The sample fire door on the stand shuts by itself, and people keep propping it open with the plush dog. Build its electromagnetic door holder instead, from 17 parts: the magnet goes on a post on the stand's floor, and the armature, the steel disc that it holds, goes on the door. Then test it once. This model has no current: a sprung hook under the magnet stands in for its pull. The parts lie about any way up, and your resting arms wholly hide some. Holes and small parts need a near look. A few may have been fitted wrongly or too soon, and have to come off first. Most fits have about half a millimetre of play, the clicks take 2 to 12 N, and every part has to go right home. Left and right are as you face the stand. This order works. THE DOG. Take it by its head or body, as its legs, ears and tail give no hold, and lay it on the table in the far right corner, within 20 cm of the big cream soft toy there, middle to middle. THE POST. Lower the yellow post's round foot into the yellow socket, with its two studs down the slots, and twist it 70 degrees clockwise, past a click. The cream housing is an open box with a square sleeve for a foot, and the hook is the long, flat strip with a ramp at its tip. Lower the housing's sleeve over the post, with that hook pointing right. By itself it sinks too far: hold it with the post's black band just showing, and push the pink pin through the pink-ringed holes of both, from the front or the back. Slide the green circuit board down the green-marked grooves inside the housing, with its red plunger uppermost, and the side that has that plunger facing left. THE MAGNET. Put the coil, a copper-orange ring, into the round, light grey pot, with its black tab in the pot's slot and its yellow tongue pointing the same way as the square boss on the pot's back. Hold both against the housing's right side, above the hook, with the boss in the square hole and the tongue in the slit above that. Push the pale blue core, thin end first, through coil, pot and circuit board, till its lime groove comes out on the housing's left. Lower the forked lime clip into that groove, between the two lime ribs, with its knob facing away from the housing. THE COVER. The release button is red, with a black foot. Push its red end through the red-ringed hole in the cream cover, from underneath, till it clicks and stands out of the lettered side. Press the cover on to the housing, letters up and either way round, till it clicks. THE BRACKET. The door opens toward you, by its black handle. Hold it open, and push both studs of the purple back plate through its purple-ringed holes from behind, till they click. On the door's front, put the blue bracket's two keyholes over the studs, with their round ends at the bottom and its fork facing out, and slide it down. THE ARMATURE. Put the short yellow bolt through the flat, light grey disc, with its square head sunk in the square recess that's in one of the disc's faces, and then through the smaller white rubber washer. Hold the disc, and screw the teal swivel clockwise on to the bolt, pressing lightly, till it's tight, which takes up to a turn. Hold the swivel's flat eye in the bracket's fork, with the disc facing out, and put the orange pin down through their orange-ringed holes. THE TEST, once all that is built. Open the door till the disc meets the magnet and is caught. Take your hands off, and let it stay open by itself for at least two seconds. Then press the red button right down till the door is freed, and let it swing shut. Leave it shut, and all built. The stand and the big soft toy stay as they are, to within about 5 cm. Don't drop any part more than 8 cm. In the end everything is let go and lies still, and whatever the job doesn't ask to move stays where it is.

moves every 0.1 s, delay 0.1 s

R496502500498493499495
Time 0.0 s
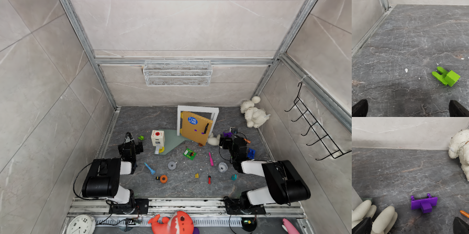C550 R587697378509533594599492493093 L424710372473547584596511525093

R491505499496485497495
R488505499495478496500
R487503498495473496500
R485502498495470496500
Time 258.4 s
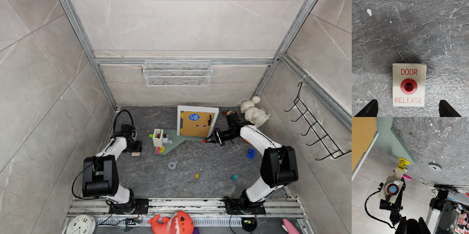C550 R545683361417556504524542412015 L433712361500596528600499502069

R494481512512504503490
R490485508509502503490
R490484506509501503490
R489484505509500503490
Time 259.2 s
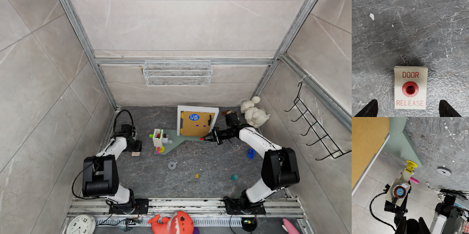C550 R542683364417555510520546413015 L432712362499596529600500502069

R494486503507500503490
R497486503507500503490
R498486503507500503490
R498485504507500503490
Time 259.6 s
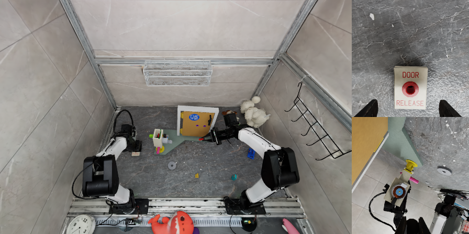C550 R541684363417554509520546413015 L432712362499596529600500502069

R498484504507500503490
R498485503506500503490
R498488501505500502490
R498492500503500502490
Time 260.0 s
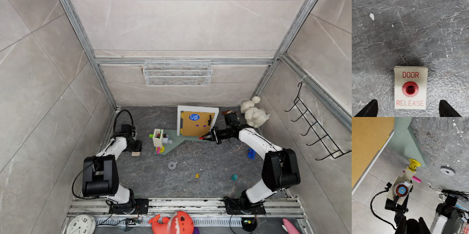C550 R540681364416553512519550416015 L432712362499596529600500502069

R499497499
R499500499
hold
hold
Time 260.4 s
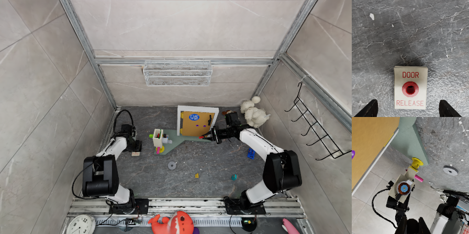C550 R540680365416552514518552417015 L432712362499596529600500502069

L503503500499500499500
L505505501499501497500
L505509502499501497500
L506511503499500496500
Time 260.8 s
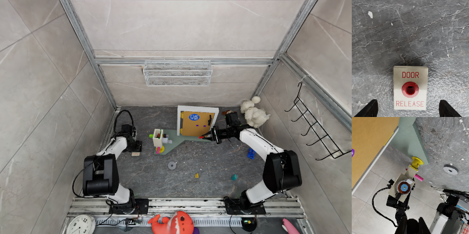C550 R540680364415551514518552417015 L432714362500596528600500502069

L505513505500500497500
L504513506
L503510505
L502509503
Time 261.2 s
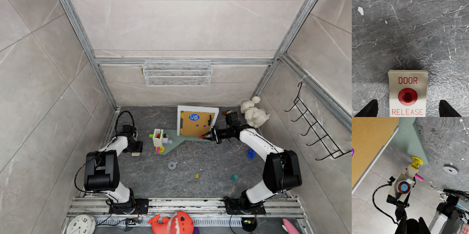C550 R540680364415551513518552417015 L433717363501597526600499501069

L501509501501500500500
L500510501
L499509500500499501500
L500509500
